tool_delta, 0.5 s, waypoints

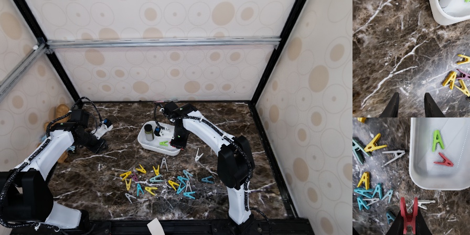R 7 735 448, -7 100 6, 24 -4 97, 17. L -345 739 448, 20 93 31, 83 1 -55, 33. Camera 883, 0 77 64, 100 0 0

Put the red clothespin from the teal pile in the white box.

R563607571495507571483 L500500500500500500501
